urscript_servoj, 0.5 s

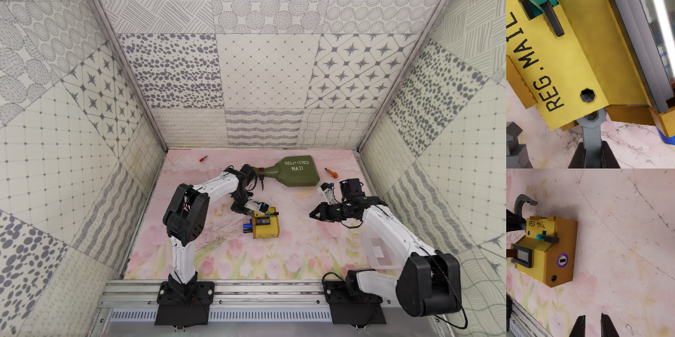R joints 6 71 47 -45 -35 6, 249 -184 126, 24 60 -76, 17 -80 -58, 14. L joints -30 113 82 -57 11 82, 304 89 49, -8 -20 -98, -92 39 0, 12. Camera -128 62 882, 63 0 -77, 0 -100 0
servoj([0.0963, 1.2429, 0.8234, -0.7806, -0.6085, 0.1082]) # right
rq_move(217) # right
servoj([-0.5283, 1.9666, 1.4293, -0.9926, 0.1941, 1.4351]) # left
rq_move(221) # left

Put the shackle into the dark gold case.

rq_move(220) # right
servoj([-0.5416, 1.9709, 1.4255, -0.9830, 0.2214, 1.4206]) # left
rq_move(255) # left
